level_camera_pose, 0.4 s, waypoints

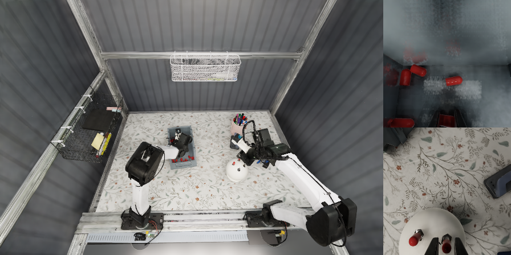R 246 723 409, -37 84 40, 71 -3 70, 17. L -86 870 570, -10 72 68, 99 1 14, 18. Camera 887, -1 77 64, 100 1 0
R562681352463584540571497570017 L478718393490572568599501514018

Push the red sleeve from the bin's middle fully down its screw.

R562681352463584540571497570004 L478718393490572568599501514014
